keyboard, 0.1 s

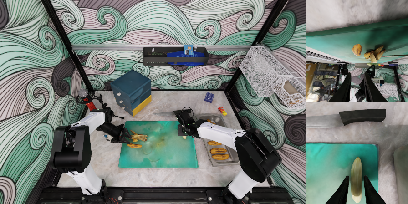R 197 757 410, 5 88 48, 100 -5 -1, 35. L -138 718 326, 67 73 -13, 16 3 99, 28. Camera 799, 0 76 65, 100 0 0

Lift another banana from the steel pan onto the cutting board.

R> d8 r11 x1 L> a2 r5
